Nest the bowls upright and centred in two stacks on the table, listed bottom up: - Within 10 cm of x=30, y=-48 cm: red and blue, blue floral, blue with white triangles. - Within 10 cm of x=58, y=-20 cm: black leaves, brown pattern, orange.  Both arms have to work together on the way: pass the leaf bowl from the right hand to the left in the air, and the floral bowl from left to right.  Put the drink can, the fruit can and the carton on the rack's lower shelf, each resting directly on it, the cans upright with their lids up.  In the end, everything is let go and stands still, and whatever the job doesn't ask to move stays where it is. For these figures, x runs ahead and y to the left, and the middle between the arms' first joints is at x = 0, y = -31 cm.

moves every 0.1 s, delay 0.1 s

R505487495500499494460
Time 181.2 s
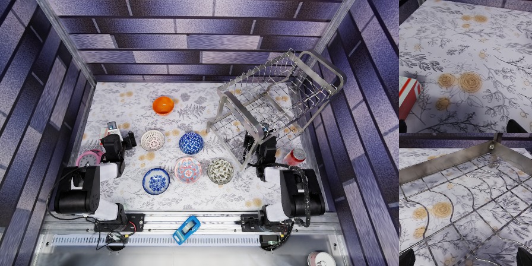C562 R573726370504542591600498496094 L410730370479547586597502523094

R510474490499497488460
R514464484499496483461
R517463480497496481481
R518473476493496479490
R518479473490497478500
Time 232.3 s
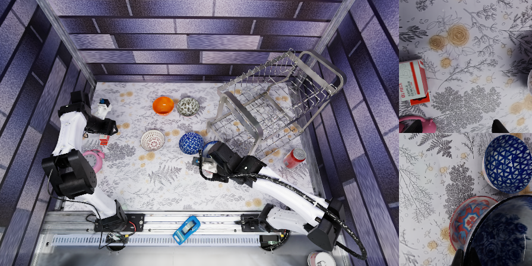C562 R517707321466588534521472594006 L403715367514596526598491482065

R507503503502503497494 L472511507497492506500
R507503503502503497494 L470512508497491506500
R506503502501503498494 L474512505497492505500
R505502501 L478511502497493505500
R503501500 L481509502497494505500
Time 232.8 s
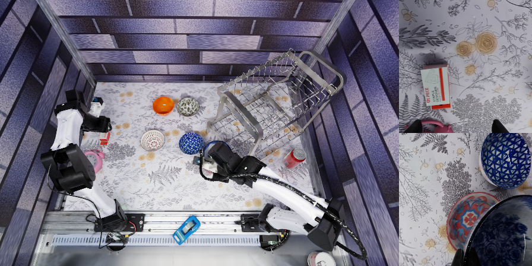C562 R518708322469588536523470593006 L395717371508596527599495489065

L482509502497495504500
L482509502497495504500
L483510500497495504500
L483510500497495504500
L484509500497495504500
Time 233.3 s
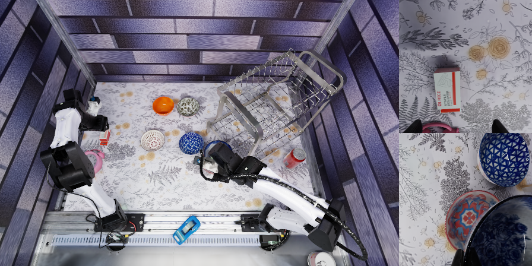C562 R518708322470588537524470592006 L391718373505596527600497492065

L486508500497495503500
L488507498497496503500
L491507497497497502500
L492507497497497502500
L492507497497497502500
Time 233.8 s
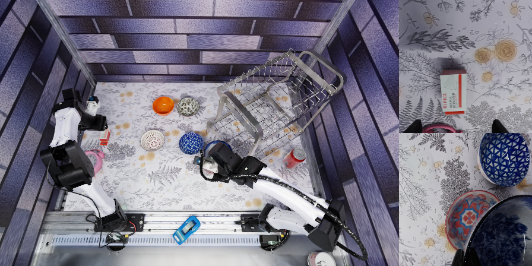C562 R519708322470588537524470592006 L389719373503596527600498494065

L492507497497497502500
L493506497497498502500
L495504498
L498501499
hold
hold
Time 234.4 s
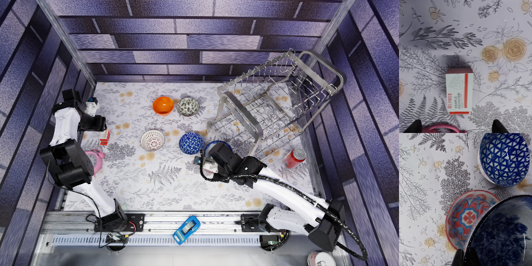C562 R519708322470588537524470592006 L387720373501597525600500496065

hold
hold
R497513504498499504494 L501513500
R494527508497499507494 L500525501500499499500
R493537507497499507494 L500537502
R489536505500498506494 L500546501
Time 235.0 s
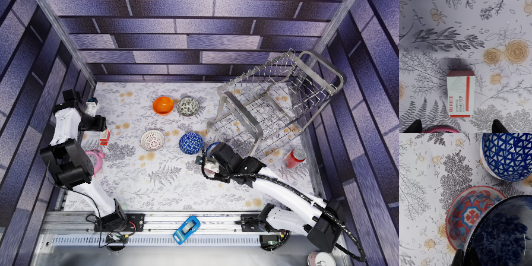C562 R521714323470589534527473593006 L387723373501597525600500497065

R485528505502497506494 L499541503500499500500
R485522507503497506494 L499533504
R486514507503497505494 L499526505
R488511506503497504494 L500524504
R491508504502498503494 L500519502
